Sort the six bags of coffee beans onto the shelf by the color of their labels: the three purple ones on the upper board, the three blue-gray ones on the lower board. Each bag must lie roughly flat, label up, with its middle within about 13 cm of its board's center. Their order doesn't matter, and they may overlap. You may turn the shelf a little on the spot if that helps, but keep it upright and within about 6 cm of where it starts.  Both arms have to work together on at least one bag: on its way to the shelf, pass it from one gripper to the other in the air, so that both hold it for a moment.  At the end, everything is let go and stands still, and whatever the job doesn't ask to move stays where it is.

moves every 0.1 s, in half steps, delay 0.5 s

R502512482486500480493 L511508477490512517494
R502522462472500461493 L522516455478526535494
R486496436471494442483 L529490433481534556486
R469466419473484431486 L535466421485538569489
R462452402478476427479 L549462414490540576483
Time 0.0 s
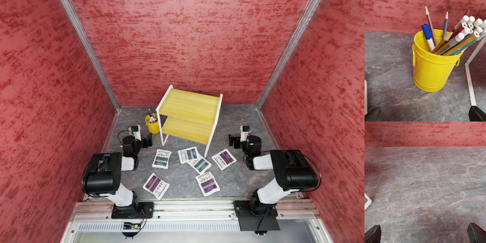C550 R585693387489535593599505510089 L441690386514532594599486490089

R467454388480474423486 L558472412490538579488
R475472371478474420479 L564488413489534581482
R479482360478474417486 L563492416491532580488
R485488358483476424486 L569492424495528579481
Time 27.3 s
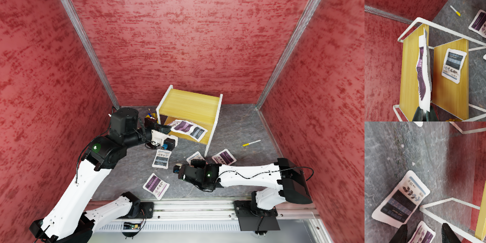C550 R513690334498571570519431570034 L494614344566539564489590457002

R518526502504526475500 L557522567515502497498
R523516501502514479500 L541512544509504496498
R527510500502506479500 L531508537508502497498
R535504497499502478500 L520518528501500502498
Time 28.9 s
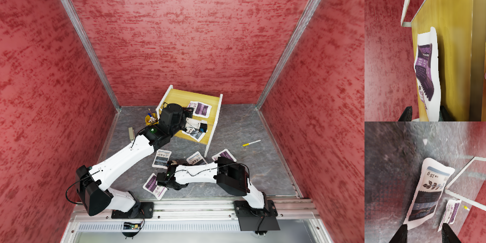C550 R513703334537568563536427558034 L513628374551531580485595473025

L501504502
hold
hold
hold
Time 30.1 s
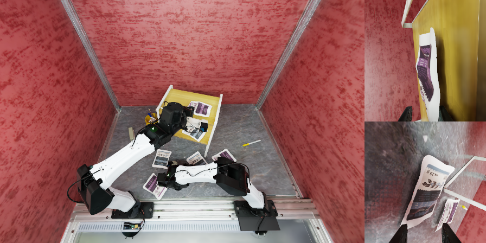C550 R514705334538567564533426559034 L512628373550534580483594470025

R494516512 L409574396412468469505
R496516512 L405578401413468471505
R498516514 L407576400415472470500
R500514517 L411582402419478472500
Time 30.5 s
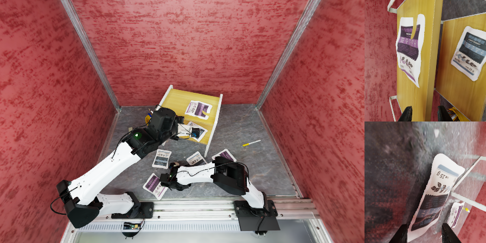C550 R516710336538567564532426559034 L499629356544551574499583444025

R502514520 L415592404420484473500
R503510525 L420608407418486475500
R505508528 L426612413417486473500
R505506531502500506500 L432614421422486472500
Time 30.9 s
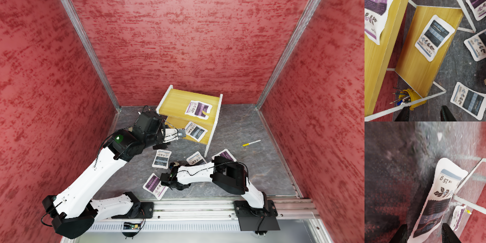C550 R516711337537567564532426559034 L484637345541570558521555419032

R506506530499502508500 L437612425423486471500
R500504517499502508467 L443618433424482473500
R493502507501502509467 L443620437424480473500
R486492498506502505487 L447628447427476476500
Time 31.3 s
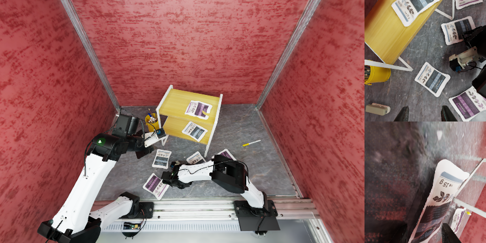C550 R518713340538566565531425558034 L466650336542582539543519412032

R482502488503504508491 L445632458430472481500
R484492487506504505491 L464630457429470479500
R485484486508504501492 L476628456429468479500
R484464482507502503492 L498612455432470477500
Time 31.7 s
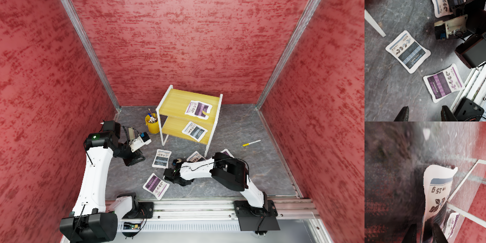C550 R520710345540560570527420553010 L450670330548587512561477424032

R483446483505502504492 L512592457438472478500
R487434485505502504492 L520560456448482478500
R488426486505504504492 L527538451453488479500
R490440490503502505492 L528514456467492484500
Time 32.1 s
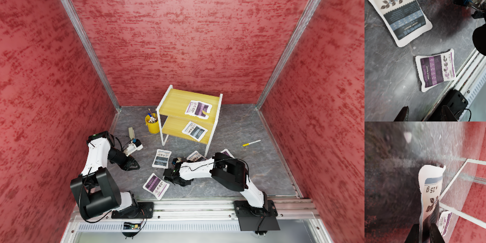C550 R520709344541558571527418551010 L442692326558581490567446450032

R493452493505502507492 L525498460476496487500
R497464495503502508492 L523490467481496491500
R494466495504502509492 L521488468483498490500
R490468497504502509492 L521488468483498490500
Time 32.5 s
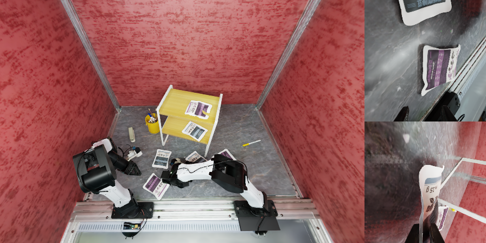C550 R518704342542557571526418550009 L442703323565573478566431469032

R490468497505500511492 L523488467483498490500
R489472498504500512492 L521488471483498490500
R492478499503500508492 L517488478487498492500
R496490501 L511490487491498494500
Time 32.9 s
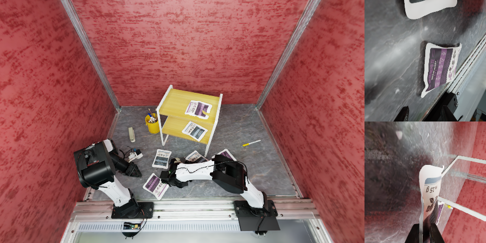C550 R519703341543556571525417551009 L443704323566572477566431471032

L507494493495498496500
R502506499 L504496495
R502506499
R500506500
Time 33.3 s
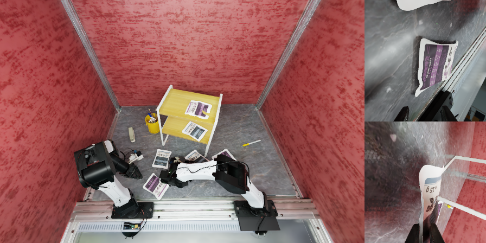C550 R517698341541557571529418549009 L445703319568568474564427475032

R501506502
R501506502
R500506500
R500506500
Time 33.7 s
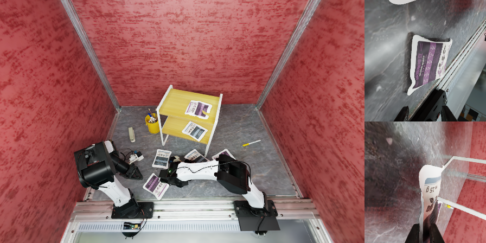C550 R517698341541557571530418549009 L446702318569567473563426478032

R502506499
R502506499
R497476495501484492492 L508524501
R492444489504470488492 L518546502501502502500
R474398477507452490492 L518550502
R459354470510440497492 L515546507
R435328485516438508492 L505534514507500503500
R422326504520438511492 L504526512507500503500
R412356538523450511492 L503522510
